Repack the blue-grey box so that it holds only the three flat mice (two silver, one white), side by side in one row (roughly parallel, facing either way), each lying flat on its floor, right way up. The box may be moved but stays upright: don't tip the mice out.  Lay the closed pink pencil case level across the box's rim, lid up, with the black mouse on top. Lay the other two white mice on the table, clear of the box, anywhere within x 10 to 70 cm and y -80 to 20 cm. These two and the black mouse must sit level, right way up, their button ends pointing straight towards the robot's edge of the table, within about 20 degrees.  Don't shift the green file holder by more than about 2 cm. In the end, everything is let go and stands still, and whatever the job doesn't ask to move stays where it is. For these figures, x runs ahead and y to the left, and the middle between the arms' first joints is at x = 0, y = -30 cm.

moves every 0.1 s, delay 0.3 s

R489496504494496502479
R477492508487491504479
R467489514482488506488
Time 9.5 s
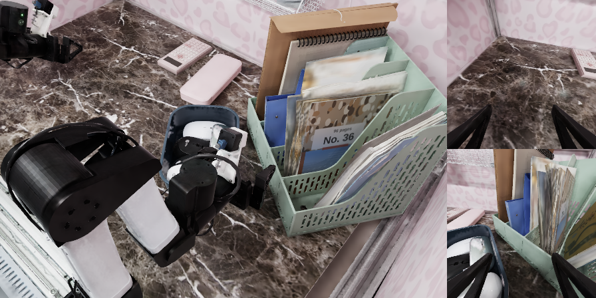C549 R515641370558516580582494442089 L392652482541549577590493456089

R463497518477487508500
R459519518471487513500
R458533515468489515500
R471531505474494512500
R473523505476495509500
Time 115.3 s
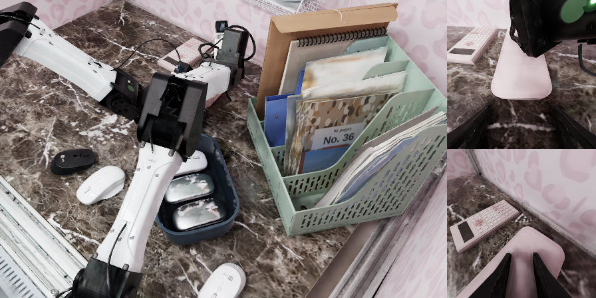C549 R498660472487551585599502514031 L480668437543554573586500449089

R512488509506502499500
R511491510506502499500
R511487511507502499500
R510479512508502499500
R509474511509501499500
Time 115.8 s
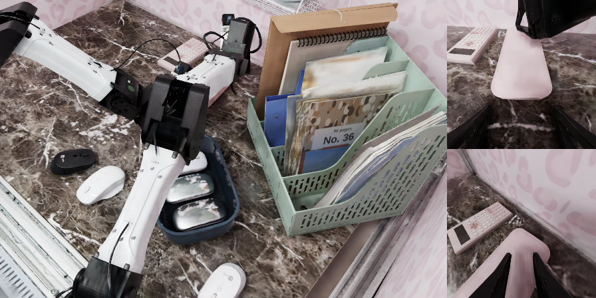C549 R503658473490553584599502511031 L480668437543554573586500449089

R507474509509501499500
R505476508508501499500
R504477509508501499500
R504477509508500499500
R504477508508500499500
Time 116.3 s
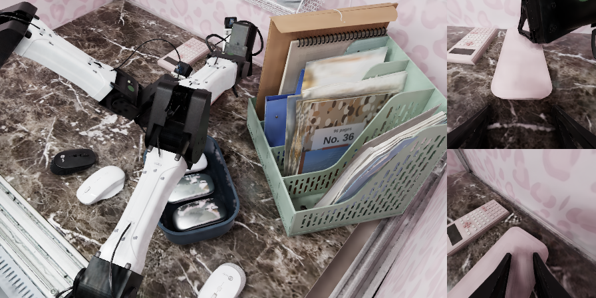C549 R504659473491554584600502509031 L480668437543554573586500449089

R503480507507500499500
R501489504504500499500
R500493502
R499495501
R498496501
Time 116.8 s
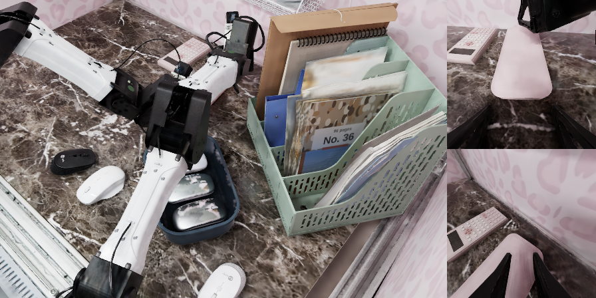C549 R505655475492549587600501508031 L480668437543554573586500449089

R498498500
R499498500
R499498500
R499498500
hold
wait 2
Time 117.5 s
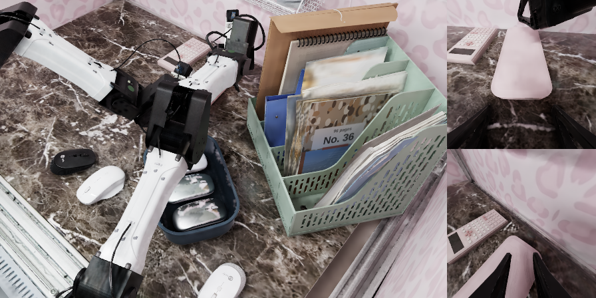C549 R506654476492548588600501509031 L480668437543554573586500449089

hold
R499507500
R499512500 L499501500
R500518500
R500524501
R500531500499499501500 L500501500501501501500
R500537500 L500502500
R499542497497499502500 L502502503
R498542495497500501500 L503502506
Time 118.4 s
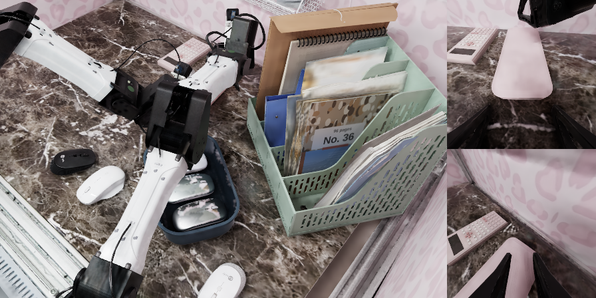C549 R506653476492546588600500509031 L480668437543553573586500449089

R497537492 L506501509
R497529491 L508501513
R495529486495501501500 L511501516
R494530483493502502500 L512501516
R495530484491502503500 L510501511
